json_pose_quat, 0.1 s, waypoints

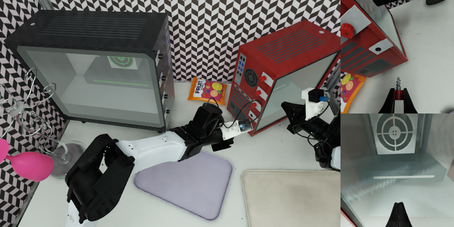R 489 -322 152, 86 51 -11, 51 -86 -2, 0. L 415 -146 106, 46 -71 -53, -87 -24 -44, 13. Camera 2 -2 725, 62 9 -78, 5 -100 -8
{"right": {"position": [0.489, -0.322, 0.152], "rotation": [0.183, -0.720, -0.190, -0.642], "gripper": 0.000}, "left": {"position": [0.415, -0.146, 0.106], "rotation": [0.109, 0.630, -0.606, 0.473], "gripper": 0.013}}

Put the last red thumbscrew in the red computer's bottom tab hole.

{"right": {"position": [0.489, -0.321, 0.152], "rotation": [0.184, -0.719, -0.189, -0.643]}, "left": {"position": [0.443, -0.166, 0.123], "rotation": [0.037, 0.646, -0.571, 0.505], "gripper": 0.000}}
